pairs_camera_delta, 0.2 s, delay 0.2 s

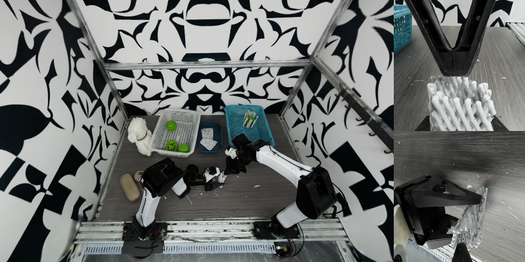R 147 212 842, -49 61 62, 87 29 41, 0. L 128 257 888, 97 2 23, 14 76 -63, 49. Camera 907, 0 -63 -78

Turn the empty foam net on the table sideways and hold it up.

R: position x=-2 y=+0 z=+2 rotation rx=-0.6 ry=-0.7 rz=+1.5 | L: rotation rx=-0.1 ry=-0.1 rz=+0.1 grip=+1
